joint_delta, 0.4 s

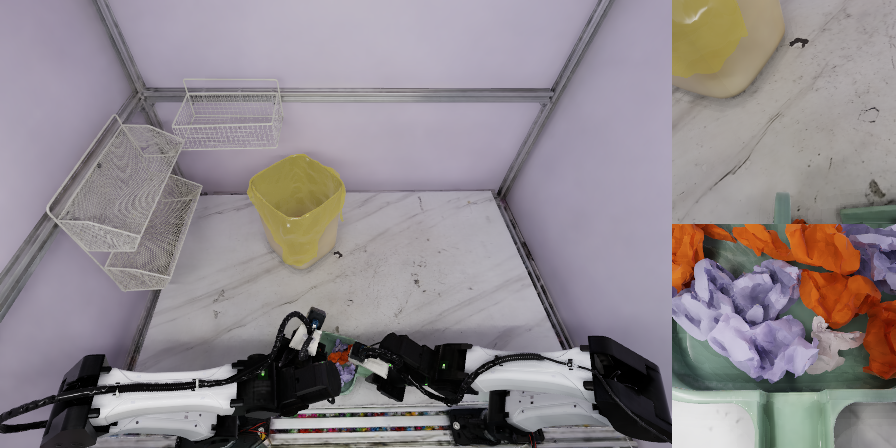R joints 68 71 29 -14 -1 -2, 106 -31 46, 20 51 -84, 94 -34 2, 24. L joints -82 56 36 -40 -58 -38, 168 118 171, 87 -16 -46, -31 -92 -26, 8. Camera -128 71 893, 63 -2 -77, -2 -100 1

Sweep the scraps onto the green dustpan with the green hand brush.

R500500501493499500476 L474506520546546419492
